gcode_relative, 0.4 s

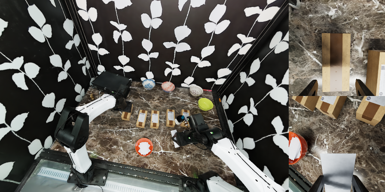R 208 -167 123, 24 40 -88, 41 -87 -28, 40. L 397 163 91, 34 -9 -93, -7 -99 7, 60. Camera -61 19 797, 64 2 -77, 7 -100 3

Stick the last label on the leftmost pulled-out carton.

T1 G91 G1 X22.8 Y35.1 Z11.8 A5.9 B-6.7 C6.1 S27.5
T2 G91 G1 X-13.9 Y-15.4 Z24.0 A-11.9 B2.6 C-1.8 S59.4
